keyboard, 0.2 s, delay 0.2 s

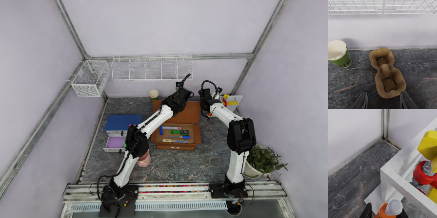R 358 713 644, 61 51 61, 70 1 -71, 28. L 82 644 623, 2 52 85, 100 -1 -2, 40. Camera 888, -1 77 63, 100 1 0

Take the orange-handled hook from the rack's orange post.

L> a1 x5
